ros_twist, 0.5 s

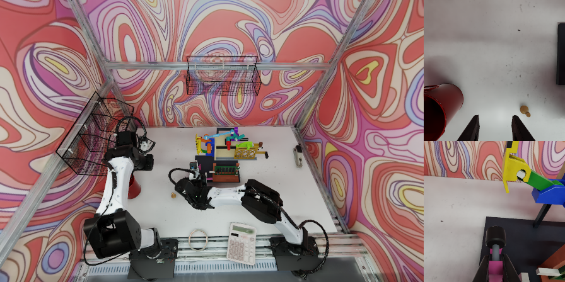R 335 127 106, 96 0 -28, 1 -100 6, 12. L 309 347 200, 40 -5 -91, -1 -100 5, 32. Camera -123 65 890, 64 -2 -77, -2 -100 1

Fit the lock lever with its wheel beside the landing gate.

right_twist: {linear: {x: 0.000, y: 0.000, z: 0.000}, angular: {x: 0.01, y: 0.00, z: 0.00}}
right_gripper: {position: 0.000}
left_twist: {linear: {x: 0.000, y: 0.000, z: 0.000}, angular: {x: 0.00, y: 0.00, z: 0.00}}
left_gripper: {position: 0.033}
